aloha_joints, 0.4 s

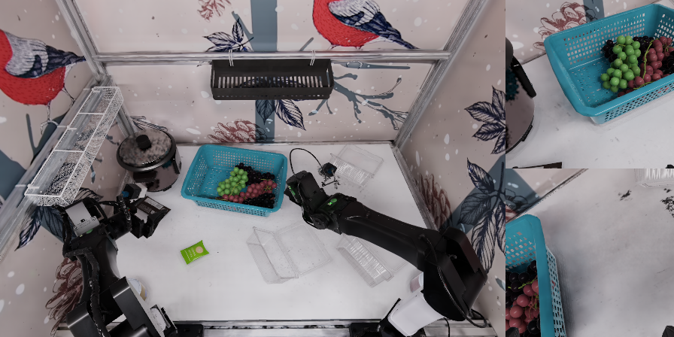R joints 41 92 66 -23 36 61, 376 -105 175, 78 -8 -62, -38 -85 -37, 84. L joints 38 71 45 -25 62 53, 309 356 202, 78 -51 -38, -58 -81 -9, 79. Camera -118 61 885, 64 0 -77, -1 -100 -1
[0.671, 1.236, 0.786, -0.440, 1.088, 0.923, 0.88, 0.721, 1.598, 1.151, -0.406, 0.622, 1.058, 0.93]

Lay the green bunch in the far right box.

[0.669, 1.241, 0.781, -0.434, 1.092, 0.913, 0.87, 0.810, 1.835, 1.558, -0.722, 0.461, 1.290, 0.93]
